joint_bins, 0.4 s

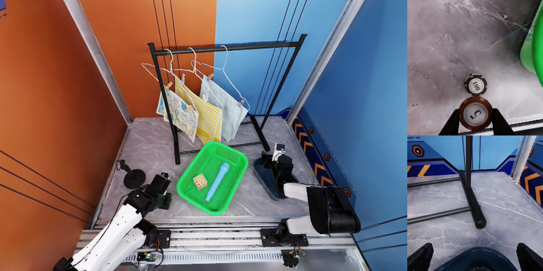R joints 1 83 21 42 9 3, 378 -323 108, 94 -14 -32, -15 -99 1, 93. L joints -29 43 32 -58 -8 -18, 154 240 76, 38 -6 -92, -18 -98 -1, 38. Camera -129 54 877, 64 -1 -77, -1 -100 0

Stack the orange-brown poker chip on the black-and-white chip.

128 128 128 128 128 128 255 136 143 111 162 131 136 89
